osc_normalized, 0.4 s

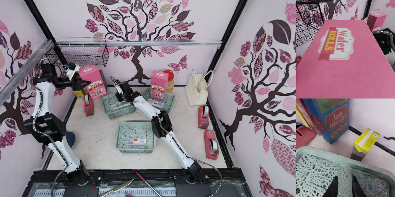R 541 152 136, 62 55 -56, 66 -75 0, 22. L 479 313 339, 55 -76 -35, -81 -59 0, 61. Camera -128 -59 891, 64 -1 -77, -1 -100 0

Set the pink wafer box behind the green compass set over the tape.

[-0.007, 0.004, -0.002, -0.006, 0.008, 0.005, 1.00, 0.000, 0.000, 0.000, 0.000, 0.000, 0.000, 0.55]
